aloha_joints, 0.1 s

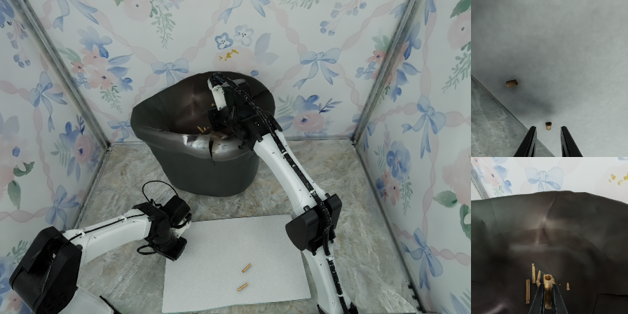R joints 32 126 146 -42 0 0, 524 12 369, 78 48 -40, 52 -85 -1, 6. L joints -33 90 52 -50 -1 -9, 213 165 35, 1 -1 -100, -43 -91 1, 25. Camera -115 -73 876, 66 3 -75, 0 -100 -4
[-0.573, 1.568, 0.909, -0.881, -0.011, -0.149, 0.27, 0.550, 2.206, 2.540, -0.740, -0.006, -0.005, 0.07]

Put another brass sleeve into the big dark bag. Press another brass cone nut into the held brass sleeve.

[-0.577, 1.568, 0.904, -0.892, -0.012, -0.153, 0.27, 0.556, 2.269, 2.595, -0.726, 0.003, -0.014, 0.00]
